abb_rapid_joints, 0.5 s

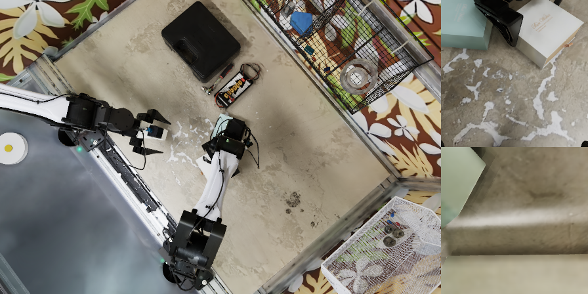R joints 31 119 83 -62 -6 38, 291 -108 22, -18 2 -98, -14 -99 0, 95. L joints -48 63 26 -3 3 3, 202 62 103, 45 -61 -66, -80 -60 0, 95. Camera 278 -135 924, 6 7 -100, 77 -63 0
T_ROB_R: MoveAbsJ [30.7,118.9,83.3,-61.7,-5.9,38.4], vmax, fine, tool0;
T_ROB_R: g_MoveTo 94.6;
T_ROB_L: MoveAbsJ [-48.4,63.0,26.1,-3.4,2.8,3.0], vmax, fine, tool0;
T_ROB_L: g_MoveTo 94.6;

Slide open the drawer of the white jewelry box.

T_ROB_R: MoveAbsJ [30.7,119.0,83.6,-62.3,-5.8,38.4], vmax, fine, tool0;
T_ROB_R: g_MoveTo 89.8;
T_ROB_L: MoveAbsJ [-49.4,64.1,26.3,-2.5,2.0,2.3], vmax, fine, tool0;
T_ROB_L: g_MoveTo 53.2;
